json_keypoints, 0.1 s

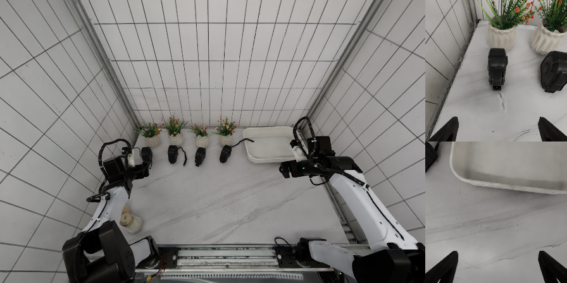R 307 -292 186, 48 8 -87, 17 -99 0, 93. L 353 425 132, 78 11 -61, 14 -99 0, 85. Camera -53 61 796, 65 0 -76, 0 -100 0
{"right": {"points": [249.6, -301.2, 290.6, 297.6, -236.0, 185.6, 316.8, -347.1, 185.9]}, "left": {"points": [258.8, 411.6, 205.6, 360.3, 373.0, 132.5, 345.2, 476.9, 132.1]}}

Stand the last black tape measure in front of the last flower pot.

{"done": true}
